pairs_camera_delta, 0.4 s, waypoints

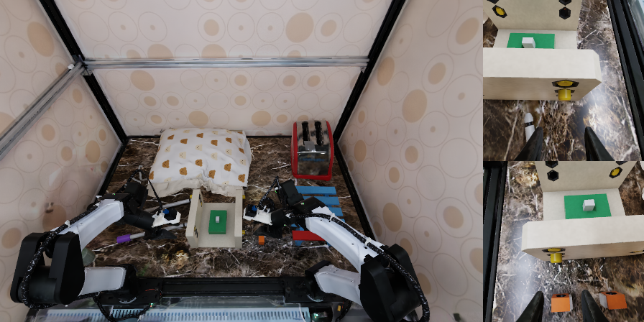R 53 233 788, -66 44 61, 8 -77 64, 39. L -240 248 802, 70 47 54, -1 76 -65, 40. Camera 866, 0 -64 -76

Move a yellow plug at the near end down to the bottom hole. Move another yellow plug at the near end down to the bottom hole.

R: position x=-2 y=+15 z=+8 rotation rx=-1.0 ry=-5.2 rz=-1.0 grip=+1 | L: position x=+0 y=+0 z=+0 rotation rx=-0.2 ry=+0.4 rz=+0.6 grip=-1
